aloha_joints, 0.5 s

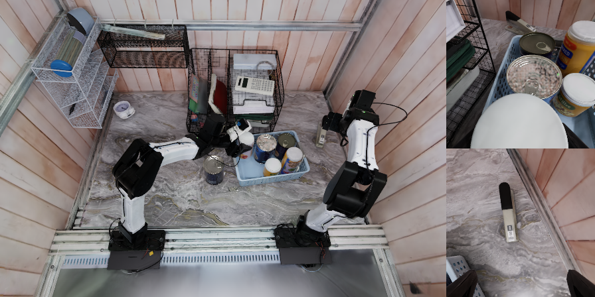R joints -24 89 79 -46 1 0, 363 -470 198, 50 -25 -83, -43 -90 1, 86. L joints -41 112 71 10 27 15, 348 -107 137, 27 -85 -45, -95 -30 -1, 66. Camera -189 0 948, 53 -2 -85, -2 -100 1
[-0.719, 1.946, 1.240, 0.180, 0.480, 0.266, 0.76, -0.418, 1.549, 1.377, -0.805, 0.025, 0.004, 0.99]

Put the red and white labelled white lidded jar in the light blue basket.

[-0.720, 2.014, 1.222, 0.229, 0.480, 0.261, 0.58, -0.418, 1.549, 1.377, -0.805, 0.025, 0.004, 1.00]
